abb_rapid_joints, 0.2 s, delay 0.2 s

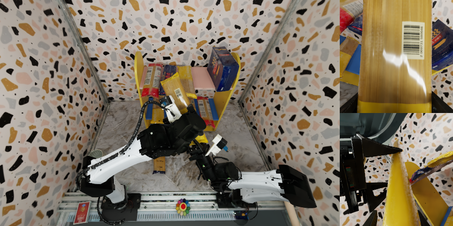R joints 73 68 28 80 35 14, 177 -35 389, 72 44 54, 69 -47 -54, 45. L joints -73 92 116 -55 -60 -64, 245 0 456, 96 -16 -25, 2 -81 59, 80. Camera -126 59 880, 65 -2 -76, -1 -100 1
T_ROB_R: MoveAbsJ [73.5,67.7,28.4,80.3,34.7,14.1], vmax, fine, tool0;
T_ROB_R: g_MoveTo 45.5;
T_ROB_L: MoveAbsJ [-73.3,91.7,116.3,-54.8,-60.4,-64.5], vmax, fine, tool0;
T_ROB_L: g_MoveTo 80.3;

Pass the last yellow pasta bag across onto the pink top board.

T_ROB_R: MoveAbsJ [73.1,67.5,28.4,81.7,33.2,15.2], vmax, fine, tool0;
T_ROB_R: g_MoveTo 0.0;
T_ROB_L: MoveAbsJ [-73.3,91.6,116.3,-54.6,-60.3,-64.6], vmax, fine, tool0;
T_ROB_L: g_MoveTo 39.7;
